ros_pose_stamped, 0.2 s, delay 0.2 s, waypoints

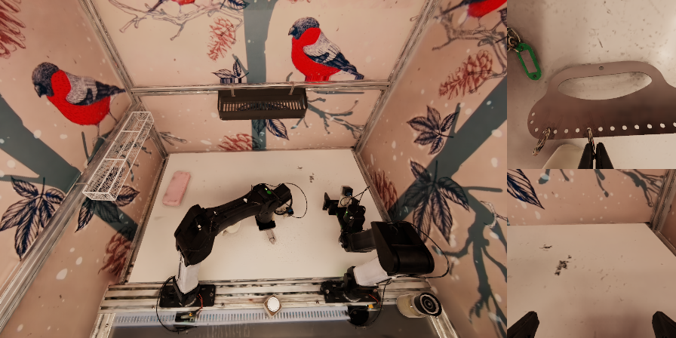R 361 -325 101, 97 -7 -23, -7 -100 1, 92. L 241 13 96, 12 3 -99, -97 -20 -12, 3. Camera -125 49 899, 63 0 -77, -2 -100 -2
right_pose: {position: {x: 0.3610, y: -0.3251, z: 0.1010}, orientation: {x: 0.785, y: -0.025, z: 0.619, w: 0.024}}
right_gripper: {position: 0.0920}
left_pose: {position: {x: 0.2413, y: 0.0130, z: 0.0965}, orientation: {x: -0.772, y: 0.632, z: -0.037, w: 0.049}}
left_gripper: {position: 0.0026}

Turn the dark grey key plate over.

left_pose: {position: {x: 0.2271, y: 0.0080, z: 0.1231}, orientation: {x: -0.766, y: 0.642, z: 0.001, w: 0.009}}
left_gripper: {position: 0.0000}
